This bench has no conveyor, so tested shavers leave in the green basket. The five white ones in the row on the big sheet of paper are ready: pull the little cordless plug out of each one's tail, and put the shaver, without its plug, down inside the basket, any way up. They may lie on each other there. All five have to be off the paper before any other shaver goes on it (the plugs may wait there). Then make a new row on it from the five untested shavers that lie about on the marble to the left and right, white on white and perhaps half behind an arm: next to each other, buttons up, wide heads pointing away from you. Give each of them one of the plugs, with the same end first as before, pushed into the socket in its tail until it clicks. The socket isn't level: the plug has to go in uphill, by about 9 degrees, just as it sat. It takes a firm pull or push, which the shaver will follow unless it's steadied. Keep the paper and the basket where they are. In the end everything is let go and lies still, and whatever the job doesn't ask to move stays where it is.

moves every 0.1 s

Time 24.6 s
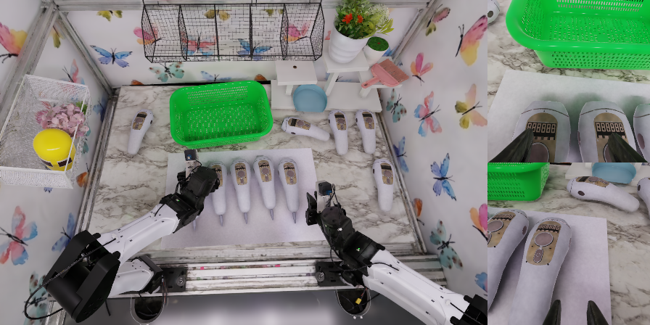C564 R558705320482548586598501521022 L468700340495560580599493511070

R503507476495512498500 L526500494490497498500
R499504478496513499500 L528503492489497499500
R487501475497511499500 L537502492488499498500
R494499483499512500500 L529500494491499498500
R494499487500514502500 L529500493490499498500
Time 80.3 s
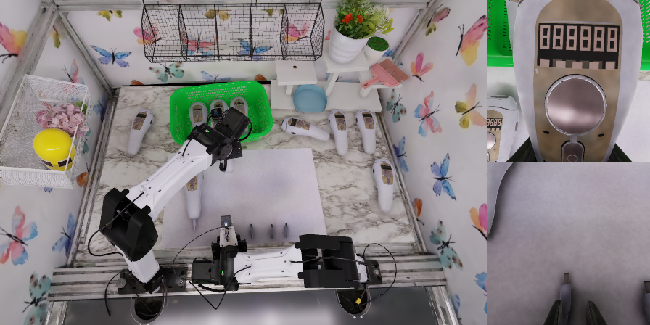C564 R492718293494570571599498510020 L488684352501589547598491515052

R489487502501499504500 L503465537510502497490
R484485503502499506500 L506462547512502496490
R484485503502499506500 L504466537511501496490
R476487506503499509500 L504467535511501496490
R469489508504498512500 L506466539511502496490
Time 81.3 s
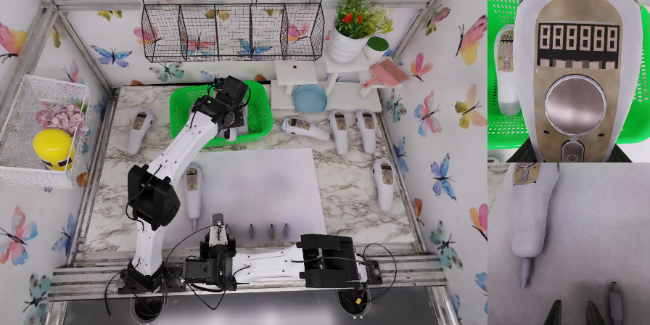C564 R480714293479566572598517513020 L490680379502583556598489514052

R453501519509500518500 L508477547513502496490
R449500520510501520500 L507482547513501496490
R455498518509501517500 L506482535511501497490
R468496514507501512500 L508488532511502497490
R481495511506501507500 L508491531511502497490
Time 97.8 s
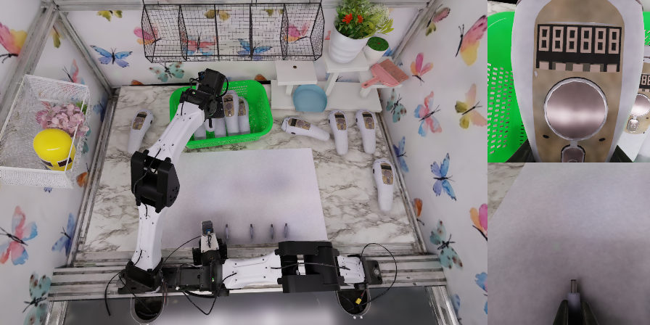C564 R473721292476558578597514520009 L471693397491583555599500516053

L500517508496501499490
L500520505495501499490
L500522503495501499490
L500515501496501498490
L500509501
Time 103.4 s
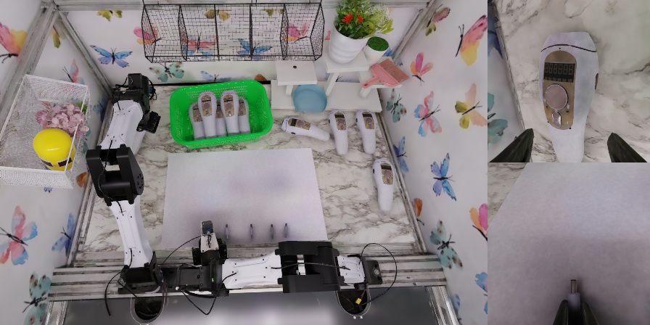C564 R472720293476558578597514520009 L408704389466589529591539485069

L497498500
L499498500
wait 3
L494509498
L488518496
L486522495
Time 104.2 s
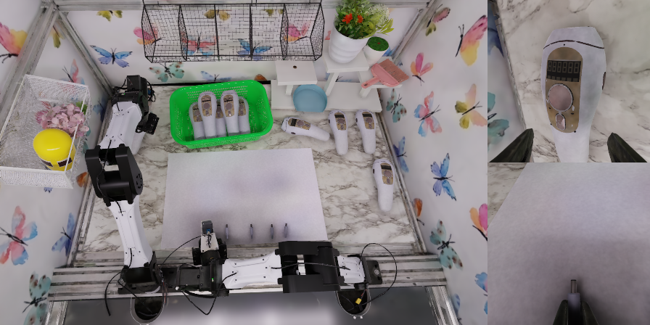C564 R472720293476558578597514520009 L405707388465589528590540485069

L487522496
L492515502503500499500
L496513505504501499500
L498513503503501499500
L499513502
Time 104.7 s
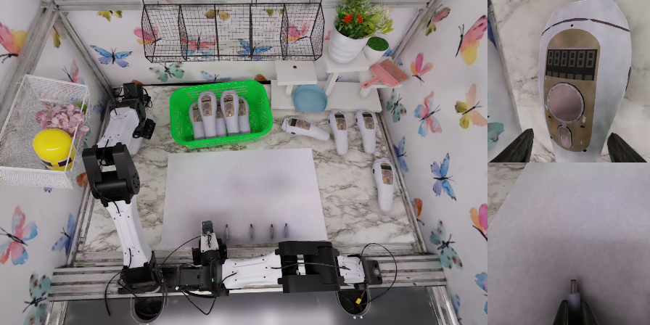C564 R472720293476558578597514520009 L401713387464589528590541486069

L500510501
L500511501
L500513500
L499516498
L499517498
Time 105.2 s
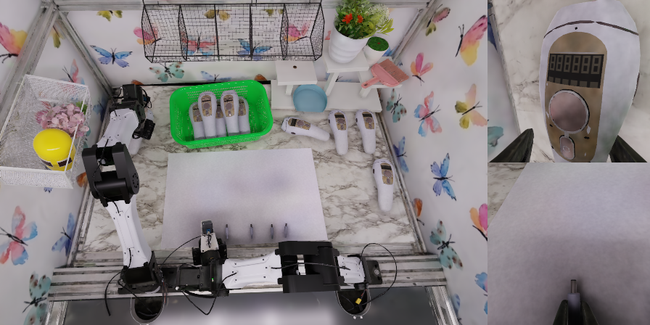C564 R472720293476558578597514520009 L400714388464588530590542487069

L500514498499500498492
L501511498499500498492
L502509498499500498495
L502507498
L502506498
L502506498
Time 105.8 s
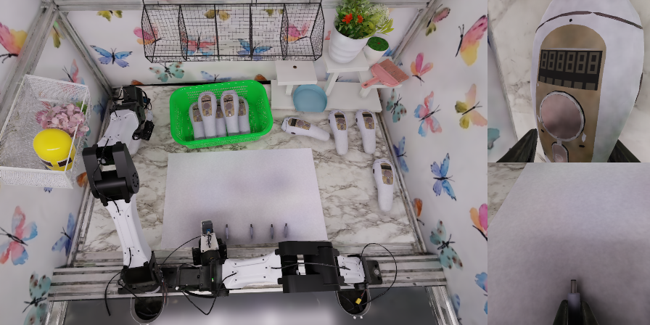C564 R472720293476558578597514520009 L399716388464589529590541486062

L502506498500500498460
L501505498500500499460
L501504499500500499460
L501504498500500499460
L501504498499500499460
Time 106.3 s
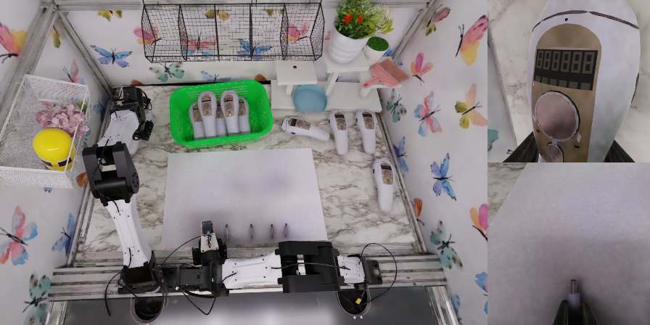C564 R472720293476558578597514520009 L399717388464589530590541486055

L501504498
L501503498
L501503498
L501503498
L501503498
L501503498
L501503498
L501503498
L501503498
L501503498
L501503498
L501503498
L501503498
L500485502503500500490
L499468507506500501490
L498455509508500501490
L498442512511500502490
L500439505511499503490
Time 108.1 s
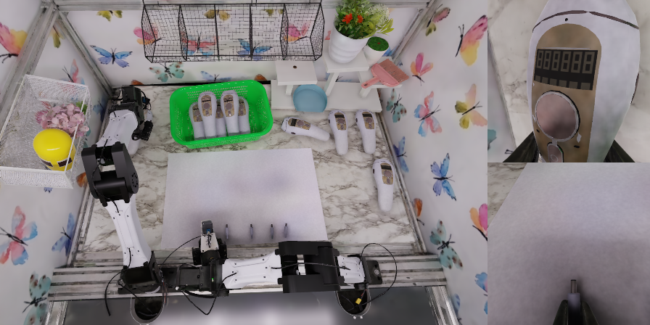C564 R472720293476558578597514520009 L399717387466589529591539486055

L503436500512498504490
L508438488512496504490
L511443477512495504490
L513450478511495504490
L514456480512494505490
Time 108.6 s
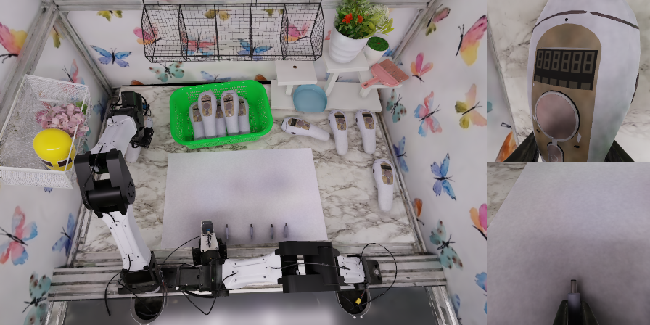C564 R472720293476558578597514520009 L404712375467591525592537488055

L514459482513494505490
L514462478512493506490
L508459491513494506490
L508459494514494506490
L510463490514493506490
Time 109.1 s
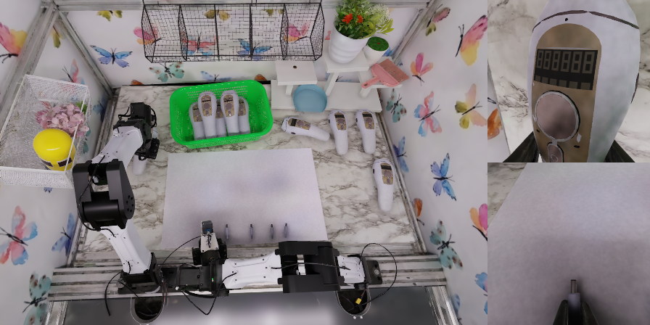C564 R472720293476558578597514520009 L411712363466592522593536492055

L514467479512493506490
L510466489512495506490
L511466492512494505490
L512468490512493505490
L517471481511492505490
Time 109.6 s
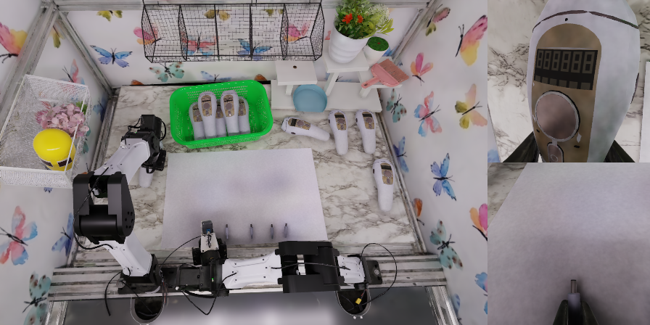C564 R472720293476558578597514520009 L419713351465592520593536497055

L513471488510494505490
L514471489510494505490
L516473488510493506490
L522475480509492506490
L516474487508494506490
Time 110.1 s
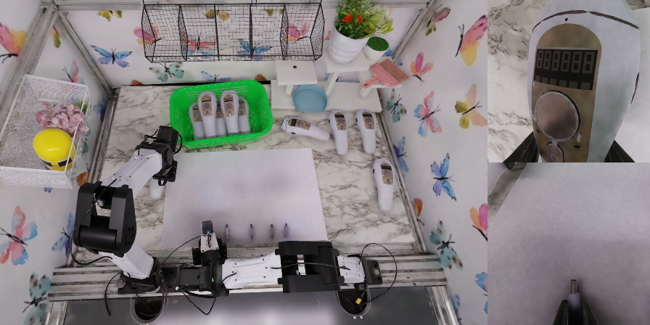C564 R472720293476558578597514520009 L429714341464592518593536500055

L517473490509493505490
L519474489509492506490
L525475484508492506490
L519475489508494505490
L519474491508493505490
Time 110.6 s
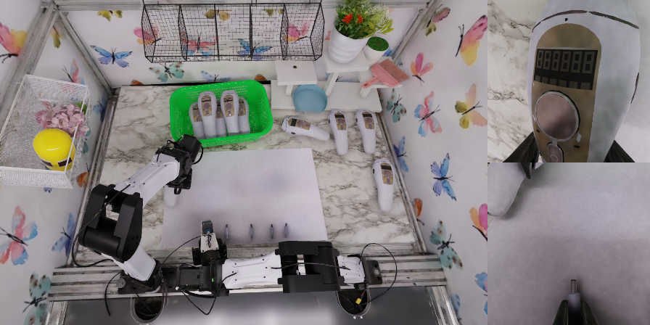C564 R472720293476558578597514520009 L441714335463591515593537504055

L522474492508493505490
L530473491508493505490
L524473498508495505490
L525475502509494505490
L527477502508494505490
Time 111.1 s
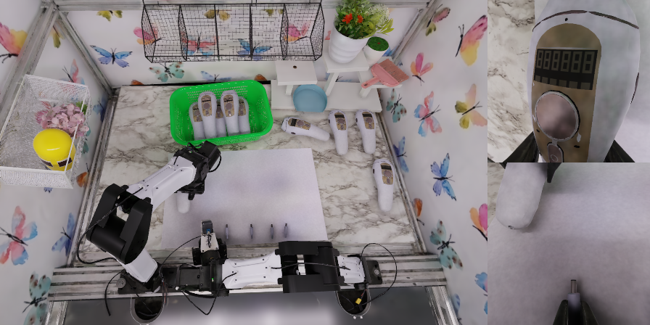C564 R472720293476558578597514520009 L452712329461591514592538510055

L533478500507494505490
L535481501507496505490
L529484502507495505490
L518485502507496504490
L510489503506497504490
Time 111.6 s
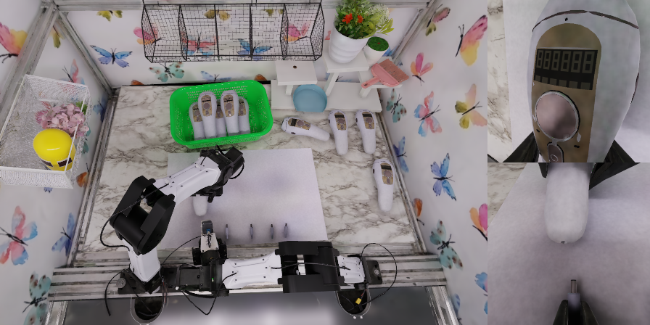C564 R472720293476558578597514520009 L465714328458590513591540514055

L504491504507498504490
L503493506506500504490
L504494507506501503490
L503494507506501503490
L502497507506502503490
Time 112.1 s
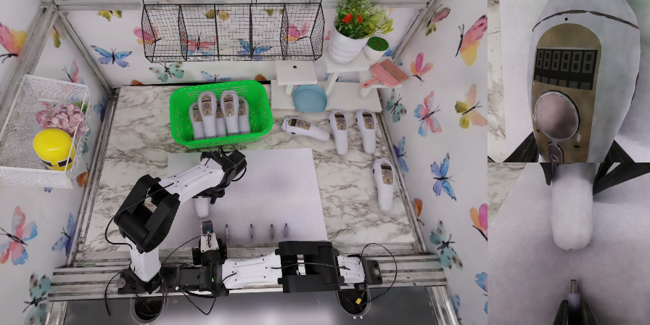C564 R472720293476558578597514520009 L466716327457589513590541517055

L502499507505502503490
L502502507505503503490
L502503507504503502490
L501502506503503502490
L501501505502503502490
L501501505502503502490
L501501505502503502490
L501501504503503502490
L501501504503503502490
L501501505502503502490
L501501505502503502490
L501501505502503502490
L501501504502503502490
L501501504502503502490
L501501504502503502490
L501501504502503502490
R499500506 L500501503502502502490
R498500510 L500501502501501501490
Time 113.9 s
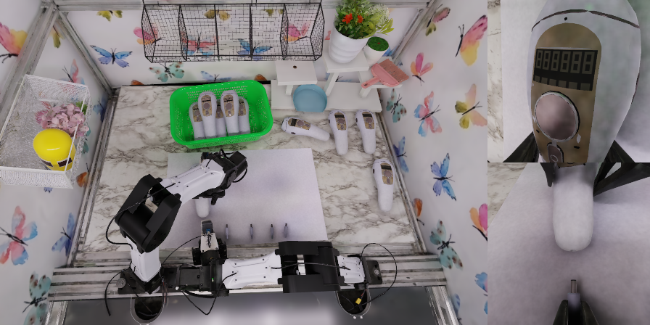C564 R472720293476558578597514520009 L466716327456589514589542518055

R496501511 L500501501500501500490
R496501512 L500501500
R496502510
R495503509
R495503508
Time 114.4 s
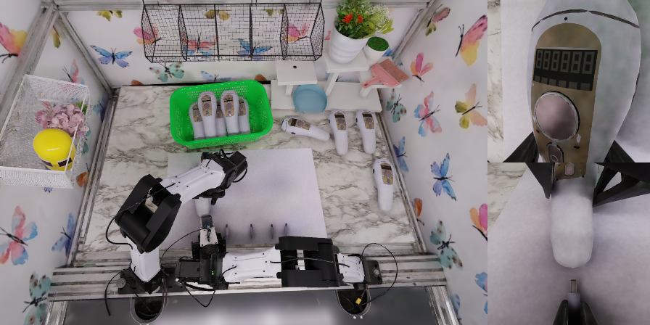C564 R472719297476557579597515519009 L466716327456589514589542518055

R495504508
R496504505
R496504502
R496505500
R496505500
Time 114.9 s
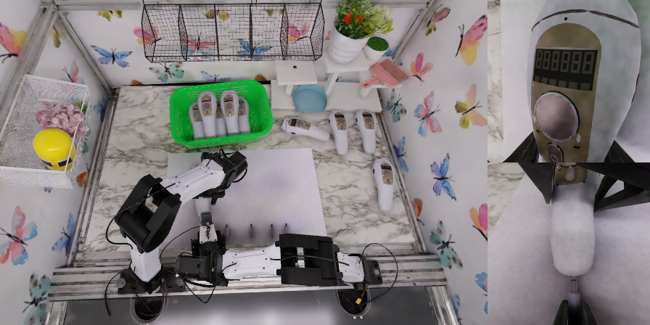C564 R471719299476557579597515519009 L466716327456589514589542518055

R497505499
R497505500
R498505500
R499505500
R500505500
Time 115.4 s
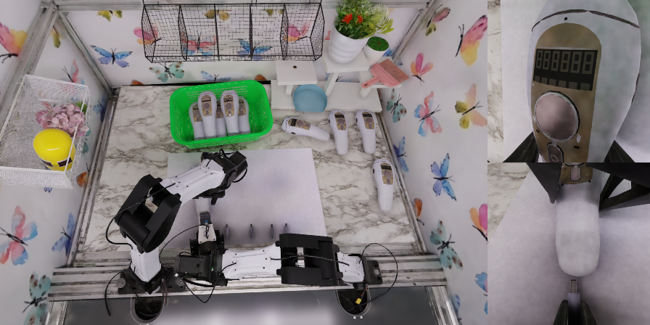C564 R470719299475557578597515520009 L466716327456589514589542518055

R501505500
R501505500
R501505500
R501504500
R501502500
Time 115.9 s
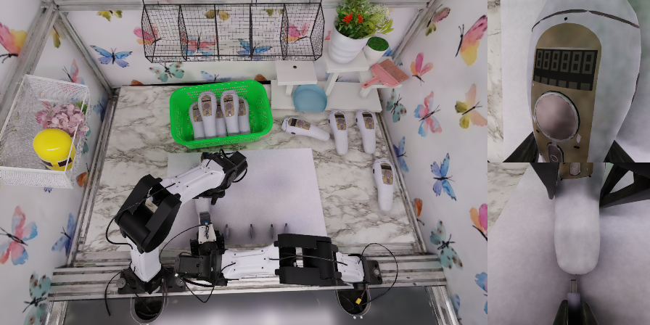C564 R470720299475558578597514520009 L466716327456589514589542518055

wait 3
R501500502499501502492
R501501504498503503492
R501501505498503503492
R502501504499503502492
R501501502
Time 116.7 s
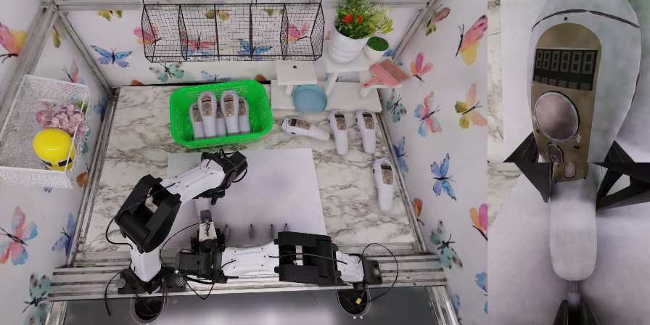C564 R471721300476558578597515518009 L466716327456589514589542518055

R501501501
R501501502
R501502502
R501502503498502501492
R501503502
R501502502
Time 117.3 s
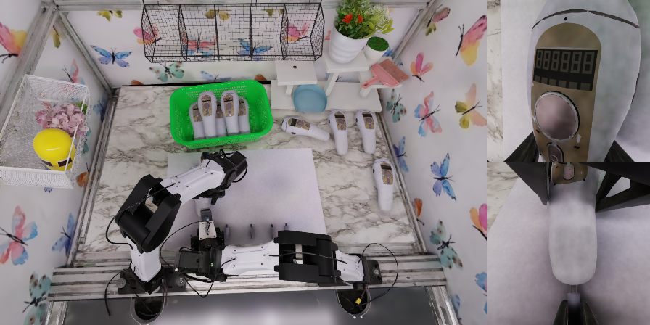C564 R470721301476559577597516517009 L466716327456589514589542518055

R502502501
R502502501
R502502501
R502502501
R502502501
R502502501
R502502500
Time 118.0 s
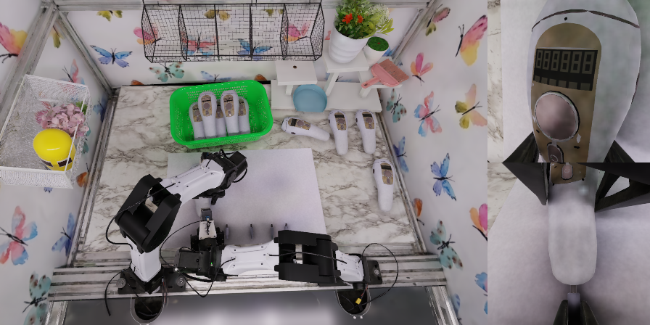C564 R470721301476559577597518516009 L466716327456589514589542518055

R502502500
R502502500
R502502500
R502502500
R502502500
R502500507502500499492 L501501495498500500490
R502498513504500498492 L502501490496499500490
R502497517505500498492 L503501487496498499490
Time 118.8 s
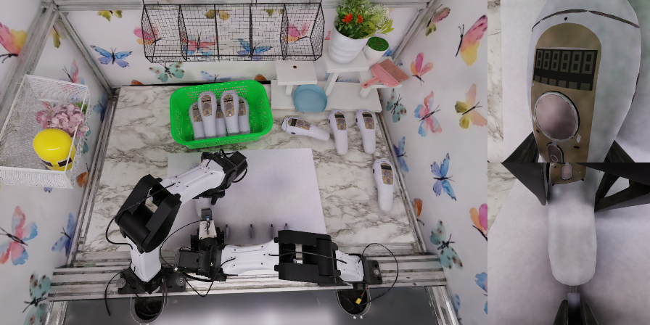C564 R470721301476559577597517517009 L466716327456589514589542518055

R502496521506500499492 L504501484495498499490
R502495523506501500492 L503501483494497499490
R502494525507502501492 L504501481493497499490
R502494525506503502492 L504501480493497499490
R502494525506504503492 L504501479492497499490
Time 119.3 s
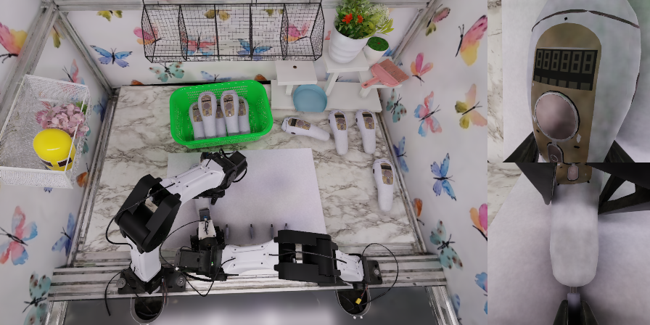C564 R470721302476558578597512521009 L466716328456588515589542518055

R502494525505504504492 L504501479492497498490
R502494525505504505492 L504501479492497498490
R502494525505505505492 L504501479492497498490
R502494524504505505492 L505501479492497499490
R501496517503503503492 L504501484494498499490
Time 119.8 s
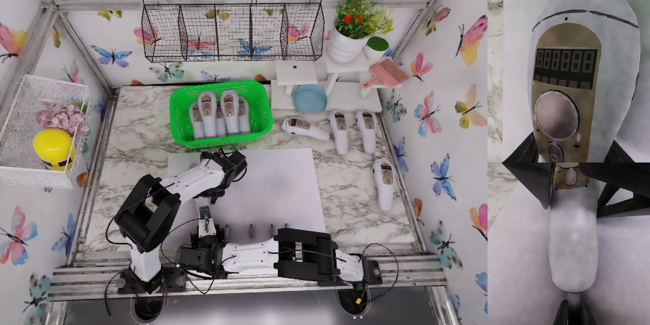C564 R470720303476557578597513520009 L465716328456588515589541520055

R501496512502503503492 L503501486494499499490
R500497510501502503492 L503501489495500499490
R500497509501502503492 L503501490496500499490
R500498507501502503492 L502501493497500500490
R499499505500502503492 L502500496497501500490
R499499503499501503492 L501500499498501500490
R498499502 L501500500499502500490
R499499502 L502500500
R499499502 L502500500
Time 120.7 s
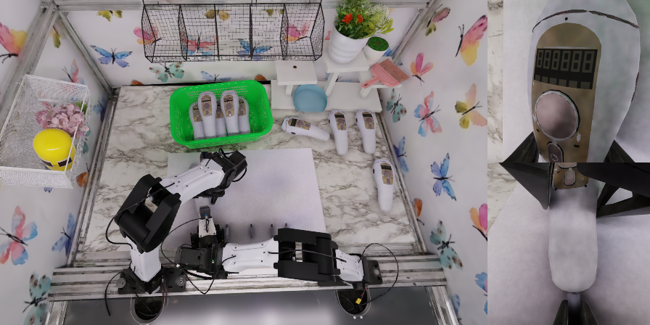C564 R470720303476557578597514520009 L465716328456588515589541520055

R499499502 L502500499
R499499502 L503500500
R499499502 L503500500
R499499502 L502500499
R499499502 L502500500
R499499502 L502500500
R499500502
L502500499
hold
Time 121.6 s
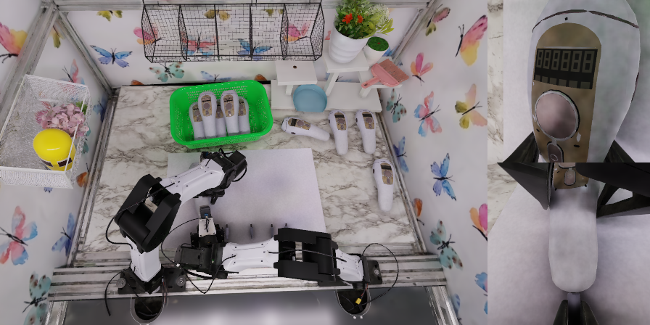C564 R470720304475557578597515519009 L465716328455588516589542519055

hold
hold
hold
hold
L501500499
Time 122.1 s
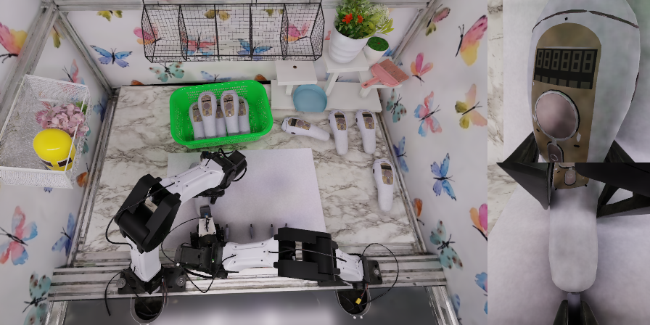C564 R470720304475557578597516519009 L465716329455588516589542518055

R501499497500500499522 L501497500499500500515
R501499494500500499522 L501493502499500500515
R503491486500500499517 L505484503502501500514
R503483473 L506471508509503502500
R505477470 L507461509513504500500
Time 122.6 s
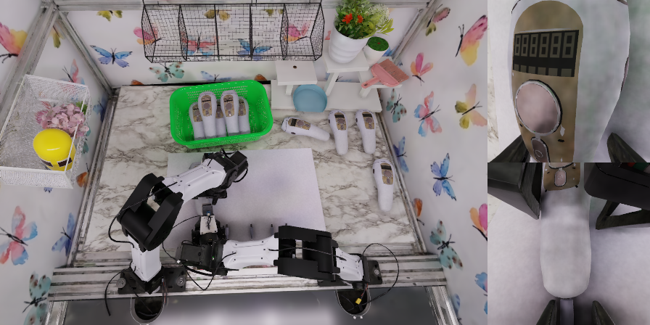C564 R471721304477559578597516517029 L468718327458590512590540515069

R507471469 L506455508516504498500
R520471478500499500500 L502453507518502493500
R533472486500500500500 L497457504518501489500
R535477490 L493467502515500491500
R535481492500500500540 L494474501513499490500
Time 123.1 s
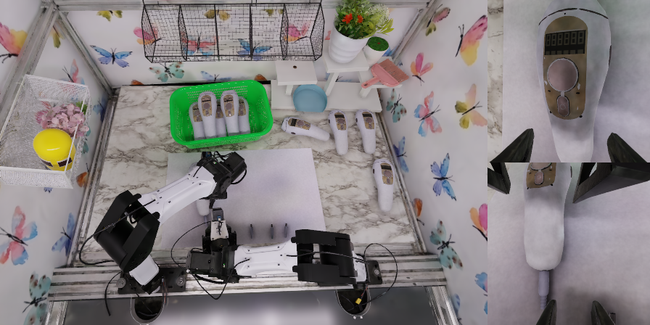C564 R482717300479561576598513516039 L469708325468592524595528516069

R536483494499501500540 L497478502513499489500
R541483496498501500521 L496479500513499487500
R528482495 L497479503512499489500
R529483495499500501500 L500479503512499491500
R532485495499500501500 L502482502512500492500
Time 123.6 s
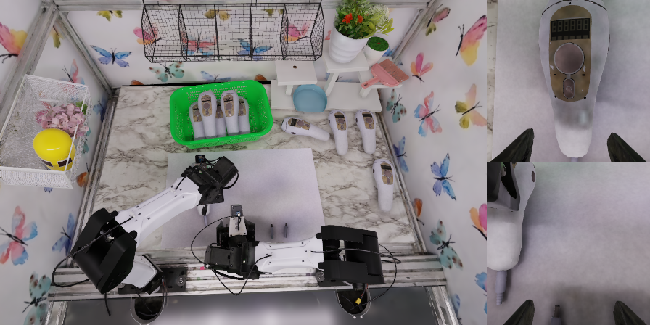C564 R494715301482564574598513513068 L469706321480594528597516517069

R542487497498500499500 L502484498513500493500
R530485497 L501482500512499494500
R528485498499499500500 L508483496515499495460
R531487498498499499500 L513487491516499496460
R542489500498499498500 L515490483518499498470
